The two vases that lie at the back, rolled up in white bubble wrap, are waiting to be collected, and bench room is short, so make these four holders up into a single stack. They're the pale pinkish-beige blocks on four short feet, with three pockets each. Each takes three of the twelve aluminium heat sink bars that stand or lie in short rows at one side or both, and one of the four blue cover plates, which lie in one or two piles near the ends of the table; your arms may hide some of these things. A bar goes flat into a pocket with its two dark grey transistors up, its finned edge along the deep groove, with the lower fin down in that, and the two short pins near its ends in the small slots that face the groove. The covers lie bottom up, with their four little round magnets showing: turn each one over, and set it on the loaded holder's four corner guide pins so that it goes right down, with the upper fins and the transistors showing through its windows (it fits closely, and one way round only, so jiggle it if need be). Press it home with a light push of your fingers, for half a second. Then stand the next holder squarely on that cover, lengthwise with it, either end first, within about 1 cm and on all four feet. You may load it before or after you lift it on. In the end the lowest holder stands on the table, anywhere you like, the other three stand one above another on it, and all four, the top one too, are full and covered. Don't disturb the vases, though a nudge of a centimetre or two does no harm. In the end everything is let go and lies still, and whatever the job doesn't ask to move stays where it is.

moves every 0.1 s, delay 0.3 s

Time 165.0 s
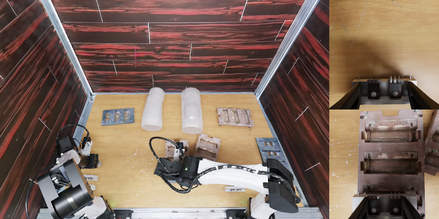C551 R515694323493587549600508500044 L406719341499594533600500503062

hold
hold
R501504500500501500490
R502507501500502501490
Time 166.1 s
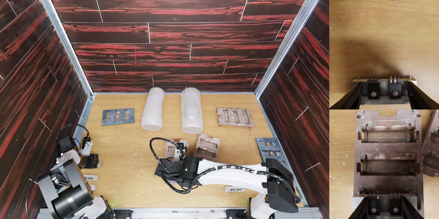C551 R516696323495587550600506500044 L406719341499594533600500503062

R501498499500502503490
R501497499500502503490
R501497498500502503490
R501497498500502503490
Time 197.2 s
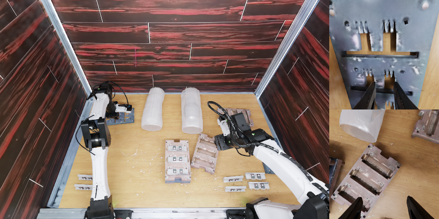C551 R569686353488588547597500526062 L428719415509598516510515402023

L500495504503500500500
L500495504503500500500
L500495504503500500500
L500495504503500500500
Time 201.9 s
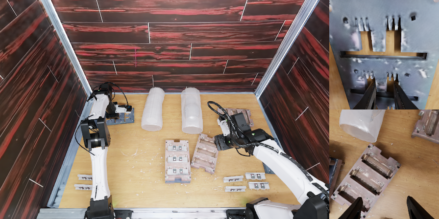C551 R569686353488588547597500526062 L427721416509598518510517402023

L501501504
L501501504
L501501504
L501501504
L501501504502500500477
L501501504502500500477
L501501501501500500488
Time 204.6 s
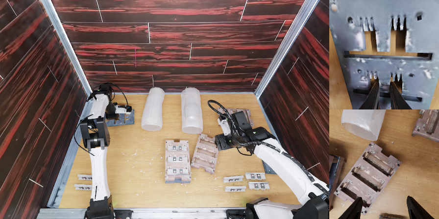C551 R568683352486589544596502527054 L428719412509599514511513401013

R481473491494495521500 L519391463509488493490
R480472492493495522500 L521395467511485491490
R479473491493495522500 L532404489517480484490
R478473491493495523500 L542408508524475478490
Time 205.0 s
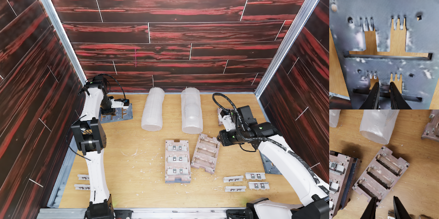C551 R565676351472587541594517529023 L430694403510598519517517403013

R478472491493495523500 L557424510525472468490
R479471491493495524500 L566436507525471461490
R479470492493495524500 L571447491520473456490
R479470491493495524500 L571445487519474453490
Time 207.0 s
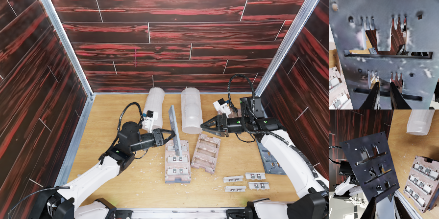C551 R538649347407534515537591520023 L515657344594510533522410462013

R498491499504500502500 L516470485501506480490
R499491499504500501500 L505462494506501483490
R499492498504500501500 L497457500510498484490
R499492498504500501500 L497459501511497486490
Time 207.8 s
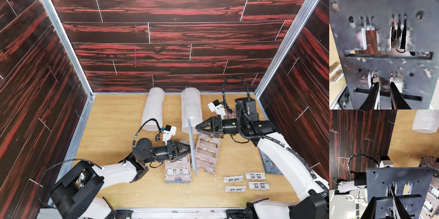C551 R534649346406532513534592522023 L530662331599492513494402484013

L498478501506498494490
L498481500505499495490
L499486500504500496490
L500492500502500498490
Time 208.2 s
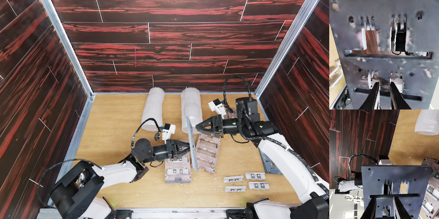C551 R534647346406531514533591524023 L530658332598487515490402480013

hold
L501503500
L501503500
L501503500
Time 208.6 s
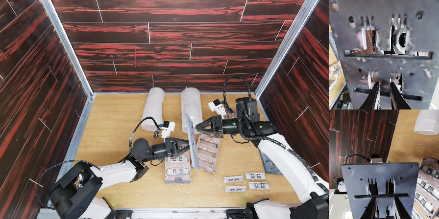C551 R534648346406531514534591523023 L529653332597482515486404475013

L501503500
L501503500
L501503500
L500503500
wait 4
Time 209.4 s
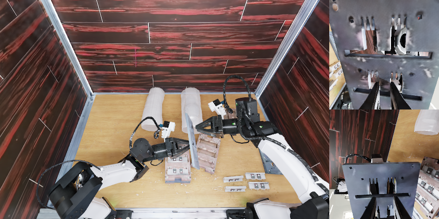C551 R534648346406531514534591523023 L529654332597482515486404476013

hold
R497500500
R494501500
R493501501
R492501502
R492501503
R493502503
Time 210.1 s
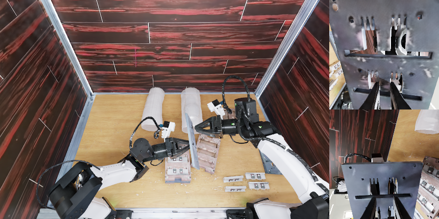C551 R533648345406531513534591523023 L529654332597483515486404476013

R496501504
R499500505
R500499504
R500500503
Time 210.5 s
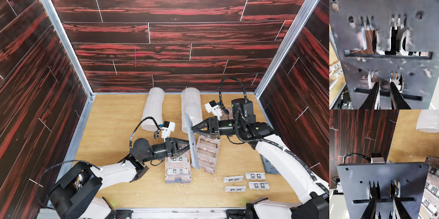C551 R530649345406531513534591523023 L529654332597483515486404476013

R500500503
R500500503
R500500503
R500501502
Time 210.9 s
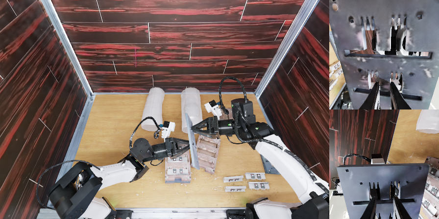C551 R530648345406531513534591523023 L529654332597483515486404476013

hold
hold
hold
hold
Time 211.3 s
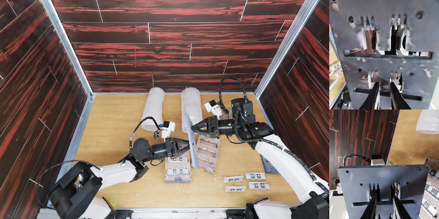C551 R530648345406531514534591523023 L529654332597483515486404476013

R497500501
R494501501
R494501500
R493501499
R494502499
R495503499
R497503499
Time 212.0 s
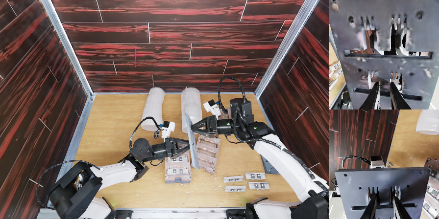C551 R529649346406531514534591523023 L529654332597483515486404476013

R498503499
R498502499
R498502498
R498502498
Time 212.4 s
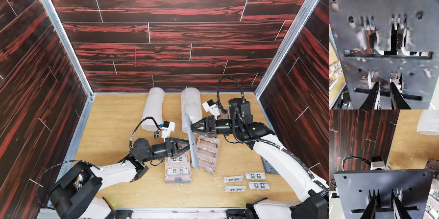C551 R528649346406531514534591524023 L529654332597483515486404476013

R499502498
hold
hold
hold
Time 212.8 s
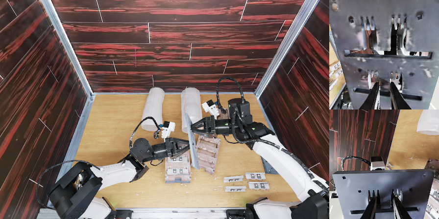C551 R528649346406531514534591523023 L529654332597483515486404476013

hold
R500500500500500500477
R500500500500500500477
R500499499500499500490
R500499500500499500489
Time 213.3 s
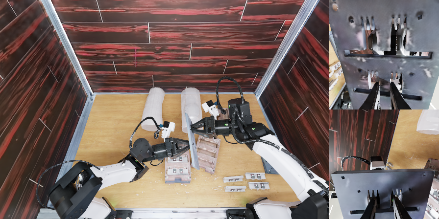C551 R528649346406531514534591523017 L529654332597483515486404476013

R500499500500499500489
hold
hold
hold
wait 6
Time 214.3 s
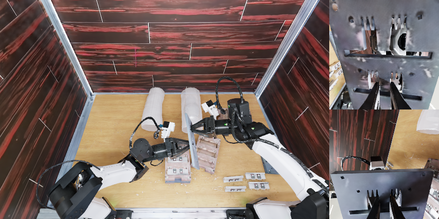C551 R528650346406532513534591523012 L529654332597483515486404477013

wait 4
L501500500501500500514
L501500500501500500510
L501500500500500500509
R499497500 L501503501
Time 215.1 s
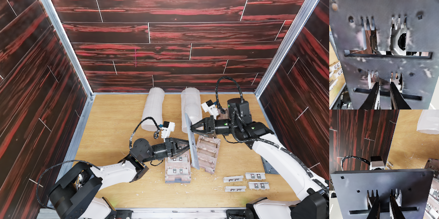C551 R528649346406532513534591523012 L529654332597482515486404476013

R499497501 L501503501
R500497501 L501503501
R500497501 L494505501
R500497501 L488507501
R499497501 L476511500
R500498501 L466515498
R500498501 L471518502495497508500
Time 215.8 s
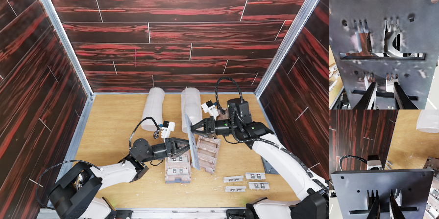C551 R528650346406532512534591523012 L529653332597481515485404475023

L482519504492494515500
R505524503496507481490 L474526503496486523539
R509550506492514462490 L460539504499477530539
R507562506490516447490 L445554503501470536521
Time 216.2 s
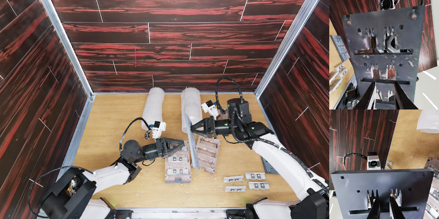C551 R528650346406532513534591523012 L520654333597482518487405473023

R507569505489516440490 L435571503500465540500
R510570503489515437490 L431585500497465545500
R513566501490515436490 L428590498495466547500
R512561501491514438490 L426586495493470549500
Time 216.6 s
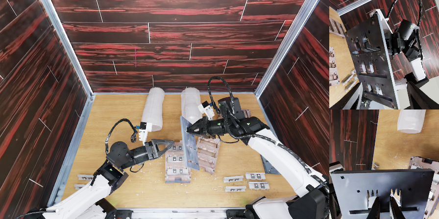C551 R525657348420557519560578516012 L507650330593494536509408462061

R509556501492513441490 L424582492491473550500
R505552503494510451490 L427577489490480551500
R502549503495508459490 L431563482490486549500
R508539500496505472490 L434555481489492546500
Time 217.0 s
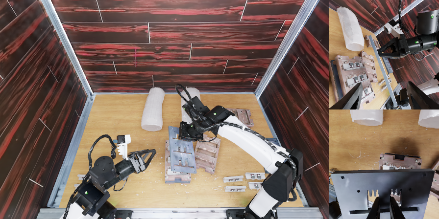C551 R519674350464591518593536505012 L486662327574517565549421464061

R512530498498503481490 L438551481487496542500
R520520493498502486490 L438549484484498539500
R521517492497501488490 L444545483481502535500
R520515491497500489490 L446543483478506532500
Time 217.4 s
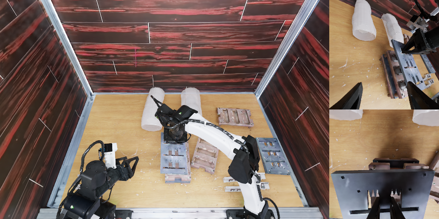C551 R512688352493598516600507499012 L464674326545544578584449480061

R517511492497500490490 L445542484476508529500
R516508493498500491490 L439543483472510523500
R516506494498500491490 L433543483469510518500
R516506494498500491490 L434542485469510511500
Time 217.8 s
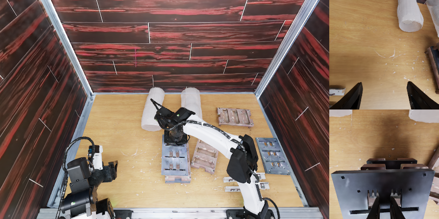C551 R513691352497599515600503498012 L439684325511567573598482501061

R516506493498500491490 L435541486471508508500
R515506493498500491490 L451537489479507506500
R512505493498499493490 L465535492485505504500
R508503494498499495490 L486529491491503501500
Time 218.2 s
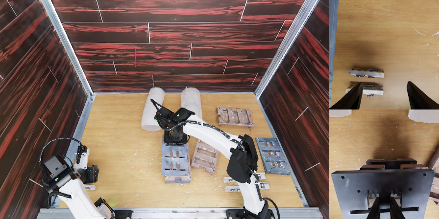C551 R514692352498599516600503498012 L416697321500587549600498504061

R504503496498499497490 L501527490493501497500
R502501498 L509522489494499494500
L512518488494499493500
L511514490494499493500
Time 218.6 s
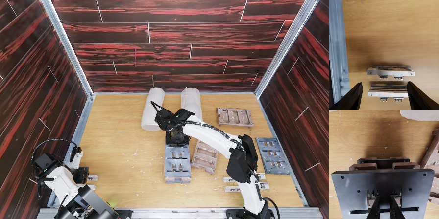C551 R517693351504599514600497498012 L404705321496593537600505498061

R498501501 L511513489494499493500
R498501501 L512514489494499493500
R498501501 L513513489494499492500
R498501501 L512512490495499493500
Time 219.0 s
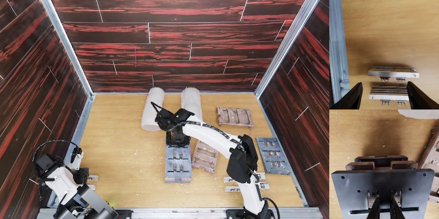C551 R517693350505599514600495498012 L403707321496593537600505498061

R498500501 L509508492496499495500
R498499501 L506504494498499497500
R498498501 L503501497
R498498501 L502500499
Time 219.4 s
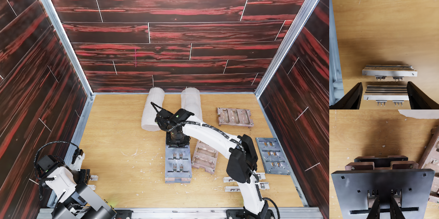C551 R517693350505599513600495498012 L405710319499594534600501498061

R499498501
hold
hold
hold
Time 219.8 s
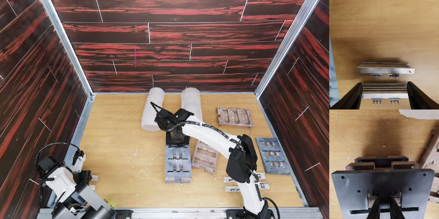C551 R517693351505599514600495498012 L406710318501595532600499498061

R500504499 L500506499500502500500
R500508498 L500512497500505500500
R501511498 L499517497501505500500
R501512498 L497518500501504501500
R500507498 L496511507502504502500
R500503499 L496504512503503502500
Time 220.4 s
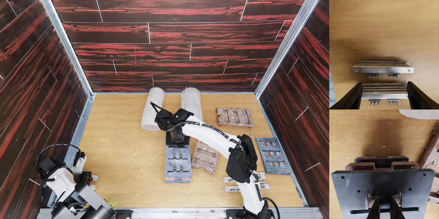C551 R517694350505599513600495498012 L407713317503595531600498497061

R500503498 L496499518503502502500
R501502498 L497498522502502501500
R502502497 L497496526
R502502497 L494493527502499502500
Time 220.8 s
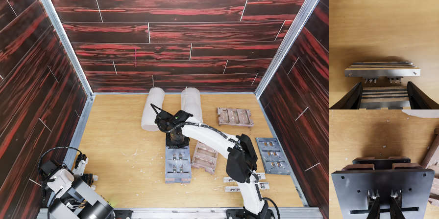C551 R517696351505599513600495498012 L407717317504595530600498495061

R501501497 L492492523503498503500
R500497499 L491490519503498503500
R500496499 L491490516502498503500
R500496499 L492489516502499502500
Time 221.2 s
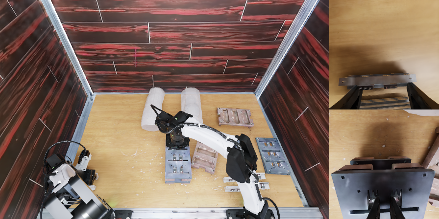C551 R518697350506599513600494498012 L409717322506595530600496493061

R500496499 L493489515
R500496499 L494491511
R500496500 L495495510
R501497500 L496499510502499502500
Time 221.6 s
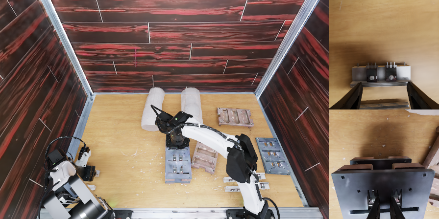C551 R518697350506599513600495498012 L408715326504595531600498494061

R501498501 L497501512
L495499511502500502500
L495500508
L495500506
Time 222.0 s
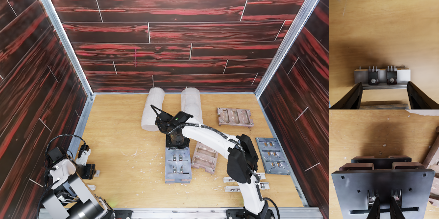C551 R517697350505599513600495499012 L408714327504595531600498494061

L495498506
L495498506
L495498506
L495498505
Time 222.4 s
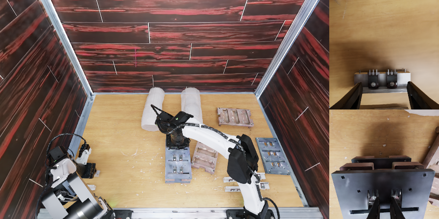C551 R517696350505599513600495499012 L408715328504595532600498494061

L496497505
L497497504
L498497503
hold
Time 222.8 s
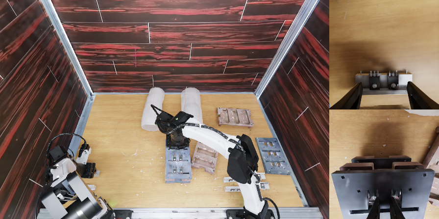C551 R517696350505599513600495499012 L407715329504595532600498494061

hold
hold
hold
R499501500 L502504499
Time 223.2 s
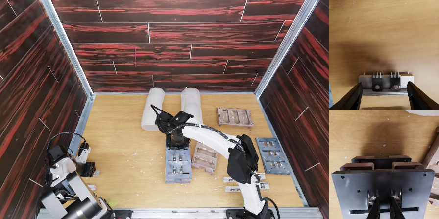C551 R517696350505599513600495499012 L407714330502594533600499494061

L502507499
R499501501 L503510498
R499502501 L504512497
R499502501 L505514495
R499501501 L504514495
L504513496
L504510496
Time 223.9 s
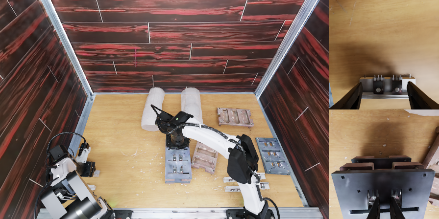C551 R517696350505599513600495499012 L406715331502594534600500494061

R499501501 L503508496
R499501501 L504507496
R499501501 L504507495
R499501501 L505507495
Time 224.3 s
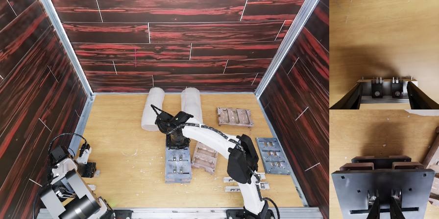C551 R517696350505599513600495499012 L407717331502594534600500494061

L504506495
R499502500 L502503497
R499502500 L501501499
R500502500
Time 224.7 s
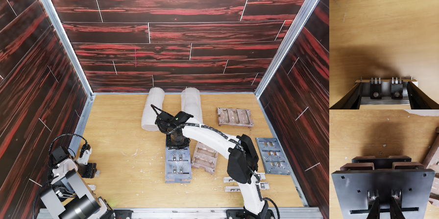C551 R517696350505599514600496499012 L407718330502594533600500494061

R500503500
R500502500
hold
hold
hold
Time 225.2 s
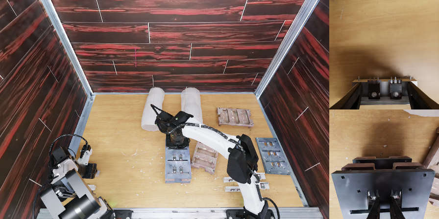C551 R517696350505599514600496499012 L407719330502594533600499494061

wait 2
R500500500501500501514
R500500500501500500509
R501500499500500500507
hold
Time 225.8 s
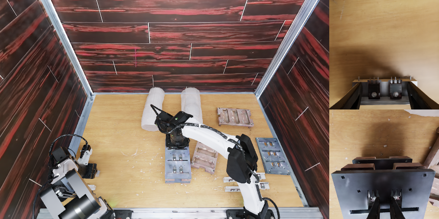C551 R517697350505599513600495499012 L407719330502594533600499494061

hold
hold
hold
hold
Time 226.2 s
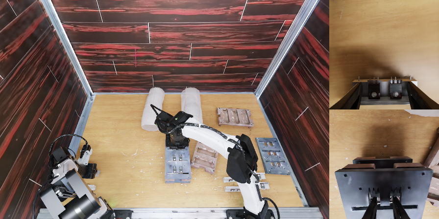C551 R517697350505599513600496499021 L407719330502594533600500494061

hold
hold
hold
hold
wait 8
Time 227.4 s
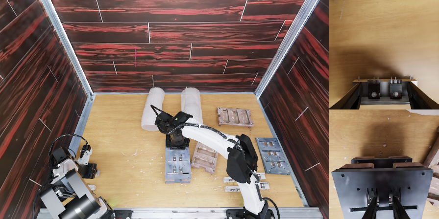C551 R517697350505599513600495499021 L407719330502594533600500494061

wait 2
R499503500
R499505500
R499505500
R499504501
R499502501
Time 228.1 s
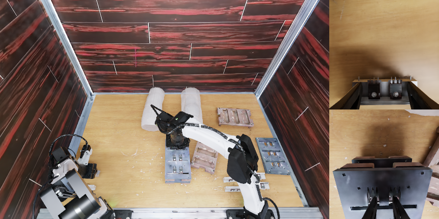C551 R517697350505599513600495499021 L407719330502594533600500494061

hold
R500502501500501500480
R500501500500501500480
R500501500500501500489
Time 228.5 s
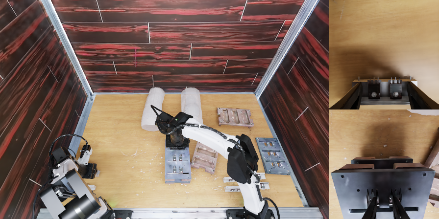C551 R517698350505599513600496499021 L407719330502594533600500494061

R500502500500500500489
R500502500500501500489
hold
hold
hold
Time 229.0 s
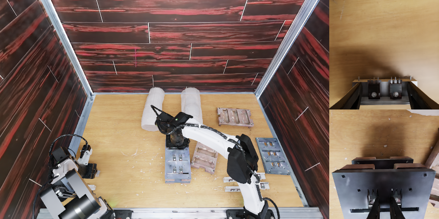C551 R517698350504599514600496499012 L407719330502594533600500494061

hold
R500500500500500499490
R500499500499500499490
R501498500
R500497500
R499497500
R499496500
R499496501
R499495501500500500490
R499495501
R499495501
R499495501
R499495501
R498496501
R499498500
hold
R501502499
